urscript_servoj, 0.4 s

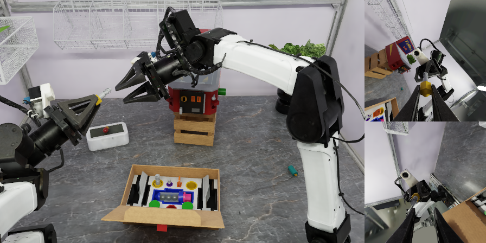R joints 44 110 111 -41 -53 54, 266 129 316, -21 90 -38, 10 -37 -92, 36. L joints 7 42 10 63 52 -90, 232 196 310, 62 -72 31, -51 -7 86, 19. Camera -357 22 678, 81 -3 -58, -4 -100 0
servoj([0.7610, 1.9203, 1.9343, -0.7222, -0.9251, 0.9512]) # right
rq_move(154) # right
servoj([0.1186, 0.7260, 0.1757, 1.0990, 0.9036, -1.5670]) # left
rq_move(201) # left

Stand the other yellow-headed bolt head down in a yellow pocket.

servoj([0.7688, 1.9243, 1.9601, -0.6643, -0.9638, 0.9603]) # right
rq_move(157) # right
rq_move(238) # left
